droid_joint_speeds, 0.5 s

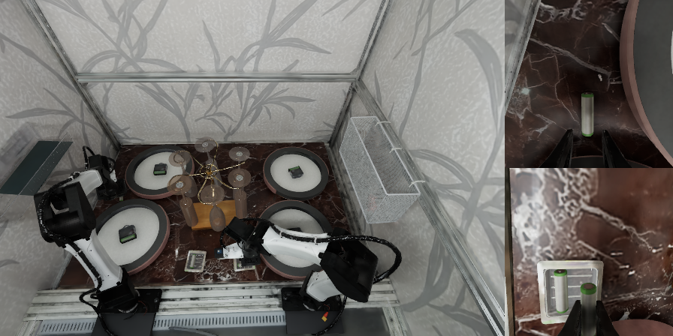R joints 58 81 43 -37 0 -41, 143 -76 47, 12 21 -97, 98 13 16, 14. L joints 22 113 76 -34 -4 -1, 401 474 46, 29 19 -94, 39 -92 -6, 29. Camera -139 -90 904, 63 -2 -78, -1 -100 1

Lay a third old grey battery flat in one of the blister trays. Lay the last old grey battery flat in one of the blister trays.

[0.00, -0.01, -0.01, 0.00, 0.00, 0.00, 1.00, 0.00, 0.00, 0.00, 0.00, 0.00, 0.00, 0.70]
